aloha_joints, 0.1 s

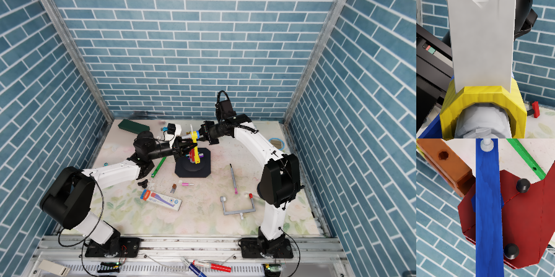R joints 23 106 97 -44 -40 97, 385 -18 242, 17 78 -60, -80 -24 -54, 14. L joints -28 91 49 44 46 -8, 324 -11 278, 26 -97 3, -96 -26 12, 14. Camera -151 -63 861, 65 -1 -76, 0 -100 1
[-0.496, 1.581, 0.852, 0.770, 0.808, -0.144, 0.15, 0.409, 1.842, 1.699, -0.764, -0.705, 1.697, 0.15]

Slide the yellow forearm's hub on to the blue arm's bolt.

[-0.489, 1.578, 0.849, 0.772, 0.815, -0.125, 0.00, 0.410, 1.842, 1.699, -0.764, -0.705, 1.695, 0.00]
